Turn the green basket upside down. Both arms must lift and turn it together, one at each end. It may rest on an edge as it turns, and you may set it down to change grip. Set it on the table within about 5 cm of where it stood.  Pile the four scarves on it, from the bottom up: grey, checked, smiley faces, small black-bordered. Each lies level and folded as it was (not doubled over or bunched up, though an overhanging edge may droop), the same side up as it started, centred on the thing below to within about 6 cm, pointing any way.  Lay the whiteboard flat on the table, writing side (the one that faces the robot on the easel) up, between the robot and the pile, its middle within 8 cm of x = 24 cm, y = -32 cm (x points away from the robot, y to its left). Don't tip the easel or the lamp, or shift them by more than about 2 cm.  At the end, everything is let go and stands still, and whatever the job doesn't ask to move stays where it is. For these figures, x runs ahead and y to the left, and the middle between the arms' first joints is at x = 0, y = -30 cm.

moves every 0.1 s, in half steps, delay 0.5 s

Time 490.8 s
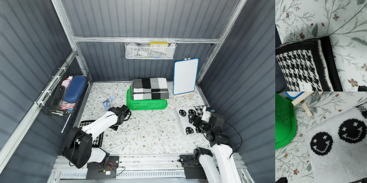C549 R604681348495560580590538477080 L447694341443579523577561481072

R524530477479532543500 L476494470494492513500
R526530478481534544500 L478492474494494513500
R527532480483534544500 L479492476492498513500
R527534480483534544500 L479492476492498513500
R527534482485532542500 L481492481492500511500
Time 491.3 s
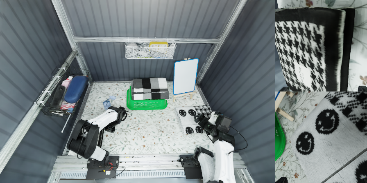C549 R613684343500569573570552451080 L438699334435576502576565500072

R525532484488528537500 L484492487494500509500
R518526487491522531500 L488492496499500508500
R512522490492516525500 L492494501
R507518491495512521500 L496498501
R506516491495510517500
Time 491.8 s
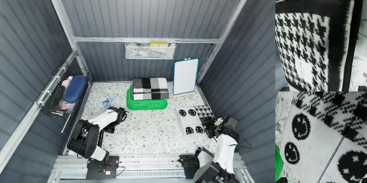C549 R622690339500578563537559428080 L437699331433575498575567502072

R504516490496508515500
R503516492496508514500
R503516492496508515500
R505516493496508515500
R503512494496506512500
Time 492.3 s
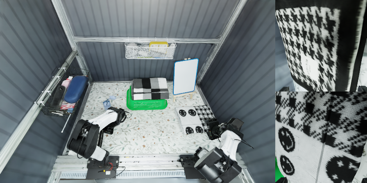C549 R627695337497581559519558421080 L436698330431572497572569501072

R498506498499502508500
R494502499501500506500
R494502499
R494502499
R494504499
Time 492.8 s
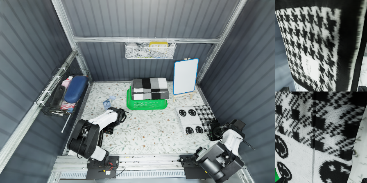C549 R628697336496583556511556418080 L436698330431572497572570501072

R496504499
R494504499
R496504499
R496502497
R496502497
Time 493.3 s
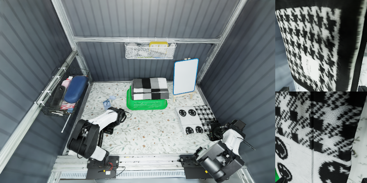C549 R629697336495582557510557418080 L436698330430572497572570501072

R498502498
hold
hold
hold
hold
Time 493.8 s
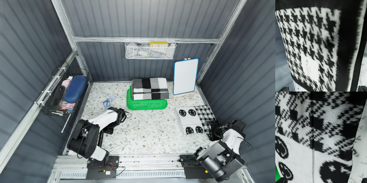C549 R628697336494582557508557418080 L436698330431572498572569501072

R505524517501500496500
R509542532503500494500
R513548534503502492500
R509550530503504494500
R512542526503506492500
R510538528503506494495
R504534527501504496495
R505524521501504496495
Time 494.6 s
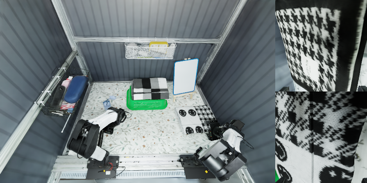C549 R628702338492582557509557418080 L436698330431572498572569501072

R503520517501504496493
R500520514499502496493
R498518512
R497520506498502498491
R494524497498502502495
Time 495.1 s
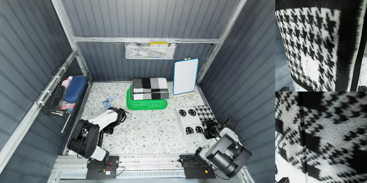C549 R628708343493582557509558419075 L436698330431572498572569501072

R493528493496502501495
R491528491
R491526491496502501495
R491526491495502503490
R492524489493502503490
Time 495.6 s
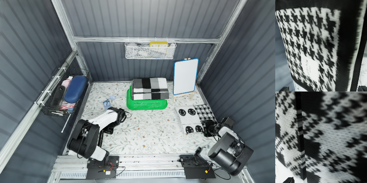C549 R628709345494582558510558419062 L436698330431572498572569501072

R490524488493502503490
R490522488495502503490
R490520488495502503490
R493516491496502501490
R493514491495502503490
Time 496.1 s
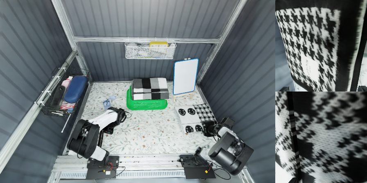C549 R629710345494581558511558419051 L436698330431572498572569501072

R493514491495502503495
R493514491493502503495
R493514491493502503495
R493514491493502503505
R493514491493502503500
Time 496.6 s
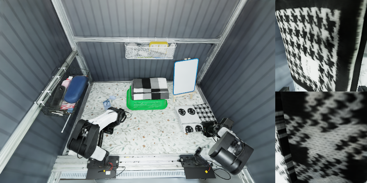C549 R628711345494581558510558420043 L436698330431572498572569501072

R493514491494502501500
R493514491494500501500
R491512491
R491512491
R491512491495500503500
R491512491495500503500
R491514491493500503500
R493514491494502501500
R493514491494502501500
R492514489493500503500
R491512491493500503500
R491512491493500503500
R491514491493500503500
R491514491494500501500
R492514489494500501500
R492514489494500501500
R484496487493500505500
R478480484494500509500
R481456491499500506500
R491430503506500503500
R500436510508500499500
R504450515511498498500
R504466515509498497500
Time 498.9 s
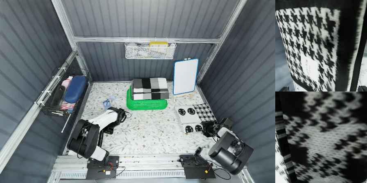C549 R628711345494581558509558419043 L436698330431572498572569501072

R504470515509498497500
R506470515511498498500
R505468517511498496500
R506470515511498496500
R506476513509500497500
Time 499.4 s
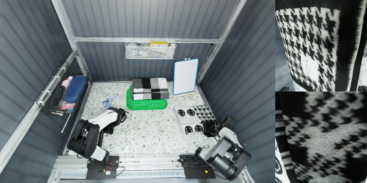C549 R626706343492582557507557418042 L436698330431572498572569501072

R505488509
R503496505
hold
hold
hold
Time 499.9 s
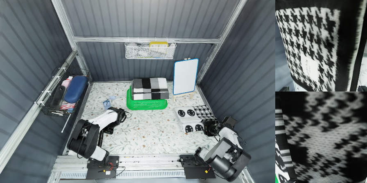C549 R626703344493580559508560420042 L436698330431572498572569501072

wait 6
R500496500
R496494499500500502500
R492480501
R488470500501502504500
R480450501503502507500
R474438500503502509500
R467420507507502509500
R462408510508502511500
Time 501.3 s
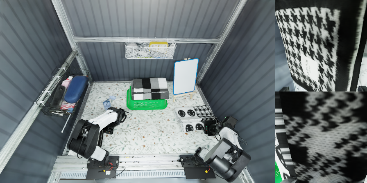C549 R627702345493579560508561421042 L436698330431572498572569501072

R457396513511502510500
R456386519513504510500
R454382523515504508500
R455380525517506507500
R453382525517508505500
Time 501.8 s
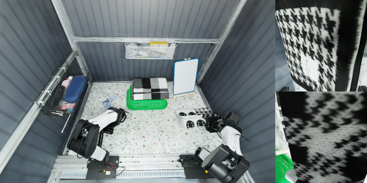C549 R625689348494576565507565424042 L436698330431572498572569501072

R450384524522510503500
R441386525524510502500
R439388525528510500500
R431390526530510501500
R429392527534510501500
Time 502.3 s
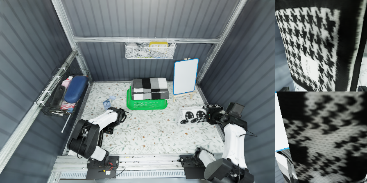C549 R617666354491569572506573432042 L436698330431572498572569501072

R422392532536508502500
R421388538540508502500
R430394544542510503500
R444402548540512504500
R452412549536514506500
